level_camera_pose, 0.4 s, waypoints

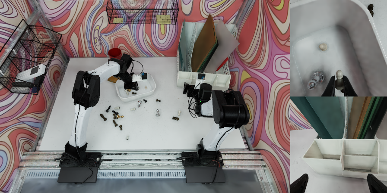R 276 782 610, -6 32 94, 99 11 3, 90. L -62 827 617, 47 88 -1, 2 -2 -100, 15. Camera 879, -1 83 56, 100 1 0
R569696402494532594599511503090 L484707404547588499502498400015

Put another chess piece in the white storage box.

L487714404552585498498500400000
